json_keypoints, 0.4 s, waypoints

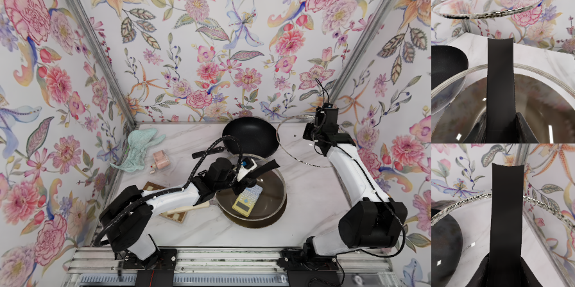R 433 -367 278, 73 -34 -60, -39 -92 5, 33. L 262 -88 191, 35 -85 -39, -92 -39 1, 33. Camera -129 43 885, 63 1 -77, 1 -100 -1
{"right": {"points": [345.3, -326.8, 349.3, 442.9, -342.9, 276.3, 422.2, -392.0, 279.0]}, "left": {"points": [219.3, 13.8, 237.5, 237.4, -98.6, 191.4, 286.2, -78.2, 191.0]}}

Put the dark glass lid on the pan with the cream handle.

{"right": {"points": [345.5, -326.9, 349.3, 436.7, -358.2, 277.2, 428.9, -376.7, 278.2]}, "left": {"points": [212.5, 6.8, 222.5, 245.2, -100.9, 179.7, 263.8, -93.4, 179.7]}}
